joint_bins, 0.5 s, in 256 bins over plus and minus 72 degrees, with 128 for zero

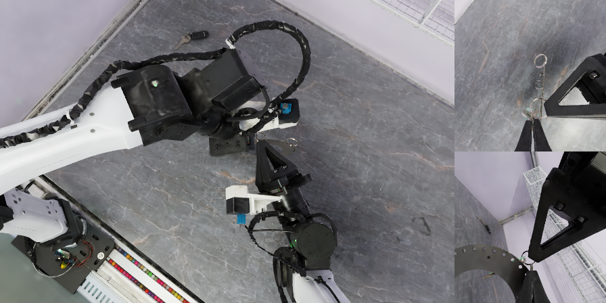R joints 39 117 45 83 -21 -62, 350 56 175, 49 86 17, 28 -34 90, 2. L joints -29 93 86 -51 5 21, 355 90 197, 39 -33 -86, -77 -63 -11, 2. Camera 169 7 769, 22 16 -96, 58 -81 0

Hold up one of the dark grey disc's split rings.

128 128 128 128 129 150 0 128 128 128 129 128 128 0
